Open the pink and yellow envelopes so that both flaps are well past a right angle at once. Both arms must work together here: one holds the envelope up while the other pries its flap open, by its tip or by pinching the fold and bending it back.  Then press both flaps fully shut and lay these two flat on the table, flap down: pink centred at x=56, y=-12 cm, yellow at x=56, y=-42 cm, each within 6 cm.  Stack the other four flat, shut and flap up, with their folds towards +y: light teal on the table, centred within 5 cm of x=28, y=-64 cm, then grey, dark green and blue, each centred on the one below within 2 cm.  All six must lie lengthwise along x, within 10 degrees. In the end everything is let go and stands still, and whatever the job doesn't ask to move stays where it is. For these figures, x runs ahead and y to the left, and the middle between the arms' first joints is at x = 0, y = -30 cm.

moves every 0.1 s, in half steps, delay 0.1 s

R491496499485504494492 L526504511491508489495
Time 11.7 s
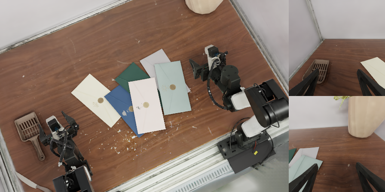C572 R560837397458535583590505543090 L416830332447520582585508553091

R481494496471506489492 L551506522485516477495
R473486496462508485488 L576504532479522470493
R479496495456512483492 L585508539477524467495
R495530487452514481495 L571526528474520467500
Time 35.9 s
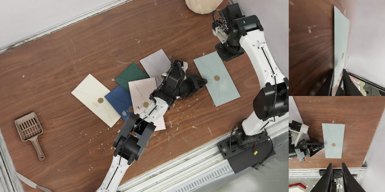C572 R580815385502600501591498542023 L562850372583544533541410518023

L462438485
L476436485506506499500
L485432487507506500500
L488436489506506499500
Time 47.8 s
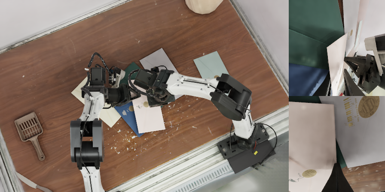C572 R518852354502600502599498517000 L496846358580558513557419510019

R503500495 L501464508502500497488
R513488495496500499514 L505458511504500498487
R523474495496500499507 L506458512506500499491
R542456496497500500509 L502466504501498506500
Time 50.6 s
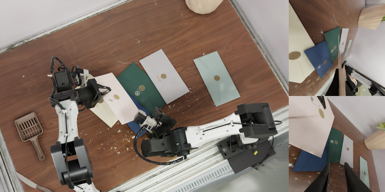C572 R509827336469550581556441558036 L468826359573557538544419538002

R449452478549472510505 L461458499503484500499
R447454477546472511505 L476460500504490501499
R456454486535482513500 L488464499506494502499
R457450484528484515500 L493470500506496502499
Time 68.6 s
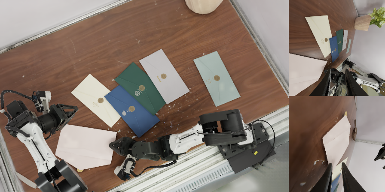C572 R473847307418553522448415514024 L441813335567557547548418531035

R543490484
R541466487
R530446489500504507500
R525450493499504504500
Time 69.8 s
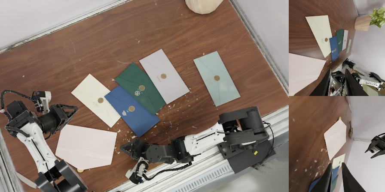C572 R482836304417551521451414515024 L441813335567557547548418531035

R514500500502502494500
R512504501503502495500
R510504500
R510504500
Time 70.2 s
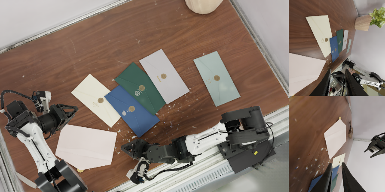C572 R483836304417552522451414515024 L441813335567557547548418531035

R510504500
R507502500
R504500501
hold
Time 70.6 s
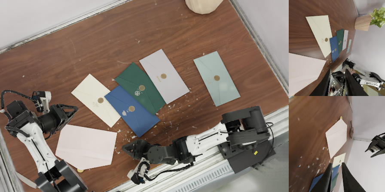C572 R484837304418552523450415514024 L441813335567557547548418531035

hold
hold
hold
R511498513491514499500
R523496523482528497500
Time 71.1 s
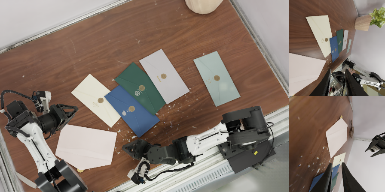C572 R484837305418553524449415515024 L441813335567557547548418531035

R537494541475540497500
R548494554472546497500
R556500567471550496500
R564508573470552493500
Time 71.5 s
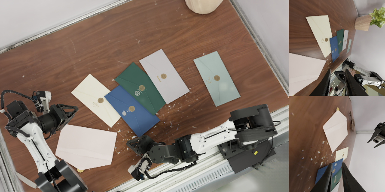C572 R490834309423556531454418534024 L441813335567557547548418531035

R563514580469554492500
R561516576470554491500
R559516572469552492500
R559516569470552491500
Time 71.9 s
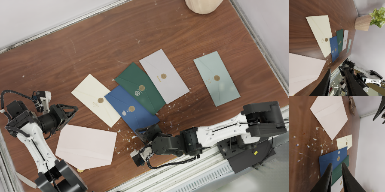C572 R498834320434563541463425556024 L441813335567557547548418531035

R554510568470552493500 L512514511
R549506565469552495500 L525530520500502500500
R538500557472546497500 L544538534
R531496549474540499500 L561536546503504500500
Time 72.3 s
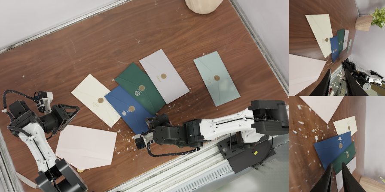C572 R507835331448570548478434572024 L444818336568557546547418533035

R527496541474536499500 L565530554
R526498539474532499500 L561524559506500502500
R525498537476532500500 L560520560508498503500
R523498536476532500500 L561518563508496503500
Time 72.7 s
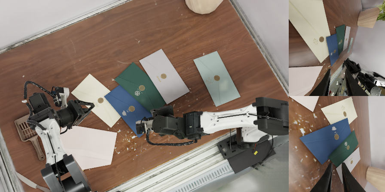C572 R512835339457576549491442581024 L457824342570557542548418532035

R513498524482522502500 L539510548508496503500
R513496524482522502500 L540510551508496503500
R515500528480524500500 L545512554508496503500
R519496538478530499500 L558522556506496502500
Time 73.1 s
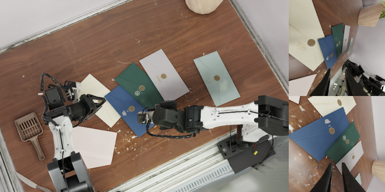C572 R515836343464580548501449586024 L465826348570557543548418531035

R512496528483522500500 L547520544
R513500524481522499500 L545524547502496501500
R516506526480522498500 L546530553
R520506537477528498500 L560538557500498500500
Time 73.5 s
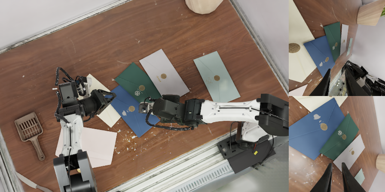C572 R518834348469583547512455588024 L474829353570557543549418529035

R513506527482522497500 L549530548
R514512525481522496500 L548526549
R516514526479522495500 L550520558506496502500
R519514536476528495500 L561522566506498502500
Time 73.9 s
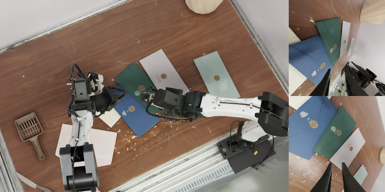C572 R521834353475586544523461589024 L484834357571558540549418531035

R515510528481522496500 L551516556506498502500
R514512522481520496500 L550514558507498500500
R514512522481520496500 L552514562509496501500
R517512532478524496500 L564520568509498501500
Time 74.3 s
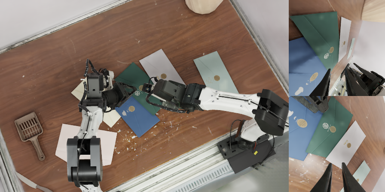C572 R524834358480589541533467588024 L493837362571558539550419531035

R513512524481520496500 L557516558507498500500
R517514532478526496500 L559516555507498500500
R525516540472534495500 L557516561507496500500
R533516558469542495500 L542512555509496501500
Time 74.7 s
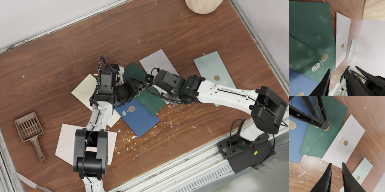C572 R527834365486592537545473585024 L503841368572559538550419530035

R536518560466546496500 L528508540507498500500
R533522553464546496500 L509502526507496500500
R531524549462546495500 L501500526507496500500
R526528546462544495500 L501500526507498500500
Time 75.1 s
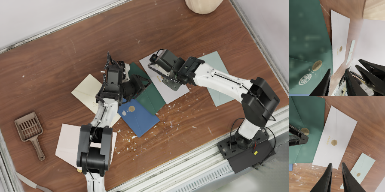C572 R532835377494596527565483574024 L507842369572558538551419529035

R522528538465538494500 L500500524507498500500
R517528527469532495500 L500502520
R513528517472526497500 L499502512
R509526511475522497500 L501502506
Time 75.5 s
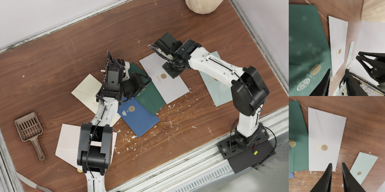C572 R534837385500599517578490562024 L507842372571557540550418528035

R507526510477520498500
R505524511480518498500
R506524509480516498500
R507524507481514496500
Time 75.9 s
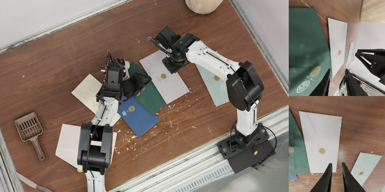C572 R534839387501599512582493556024 L507842372571557541550418527035

R507524507482514497500
R507522505482512497500
R506520502482512497500
R506518499485510497500
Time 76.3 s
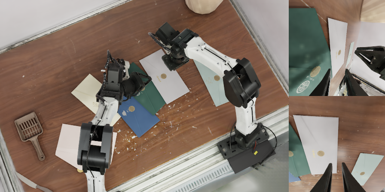C572 R534840389502600509585494552024 L507842372571557541550418527035

R505518496487506498500
R507518493488504496500
R506518495490504497500
R506518495490504497500
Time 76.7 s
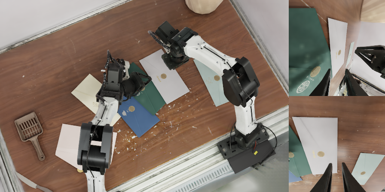C572 R534840389502600506586495551024 L507842372571557541550418527035

R505516496491502499500
R504510498493502500500
hold
hold
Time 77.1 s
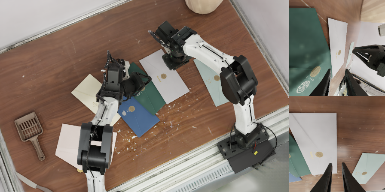C572 R535842389503600503587496550024 L507842372571557541550418527035

hold
hold
hold
R500514500501498498495
R501526498501498498495 L500502500
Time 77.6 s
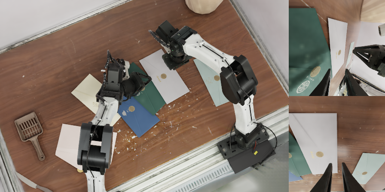C572 R535842389502600503587497550021 L507842372571557541550418527035

R503542500501498498490 L503504500
R505556496501498498493 L506506499
R504548498 L504504501
R500542500 L506504502
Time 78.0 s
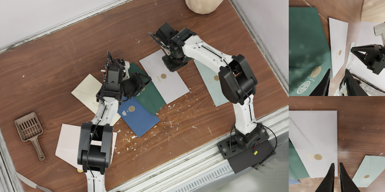C572 R536847388503600502587496550013 L507843372571558540550418528035

R498534503 L507504500
R499530502 L508502503
R503532500 L510502503
R503530500 L510502503
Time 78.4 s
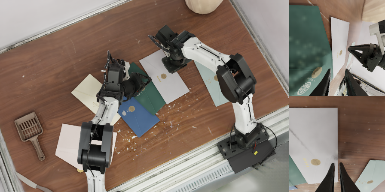C572 R535850389502600503587497550013 L507843372571558540550418529035

R504528498 L510502503
R504524498 L512502504
R505520496 L512504504
R505518496 L512506504
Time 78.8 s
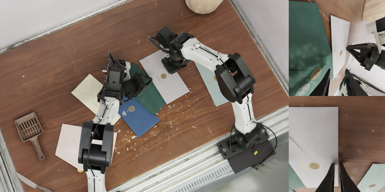C572 R535852389502600503587497550013 L508844372571558540550418528035

R506516495 L512506504
R506514495498498499494 L510504503
R506514495497498498494 L510502503
R506514495498498496491 L509500504
